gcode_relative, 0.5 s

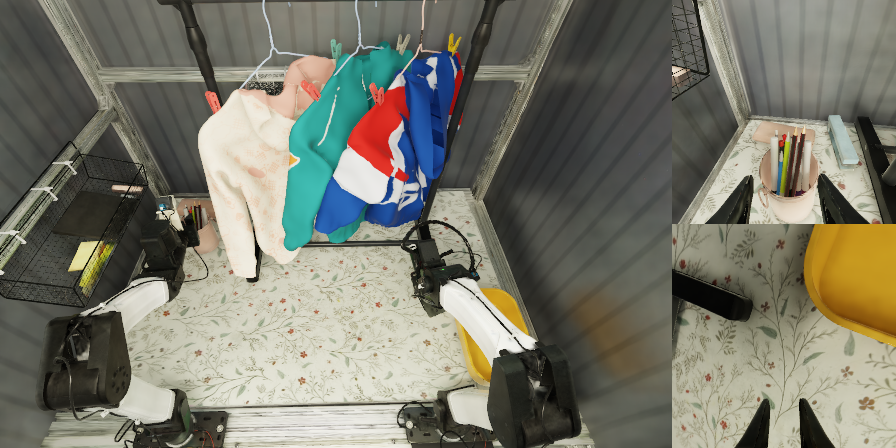R 277 -302 98, 35 -23 -91, -90 -34 -27, 22. L 463 364 212, 95 22 -23, 21 -98 -7, 44. Camera -125 -58 889, 64 0 -77, -2 -100 -1

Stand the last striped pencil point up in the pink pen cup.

T1 G91 G1 X0.0 Y0.0 Z0.0 A0.0 B0.0 C0.0 S21.9
T2 G91 G1 X-19.3 Y-6.5 Z1.3 A-2.1 B2.8 C-1.5 S44.5
